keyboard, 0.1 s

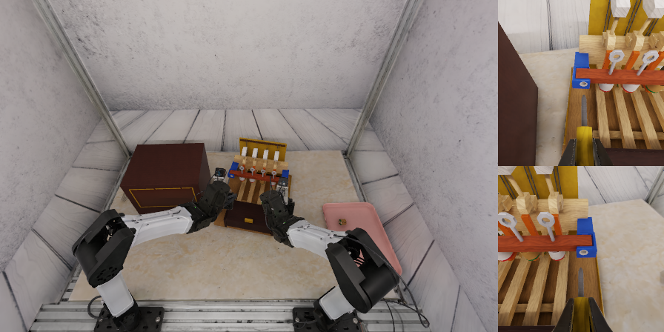R 114 749 511, 17 47 86, 98 2 -21, 14. L -96 733 535, 17 49 85, 98 -3 -18, 14. Camera 881, -1 74 67, 100 1 0

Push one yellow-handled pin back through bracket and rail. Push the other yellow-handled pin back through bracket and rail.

R> x14 L> x14
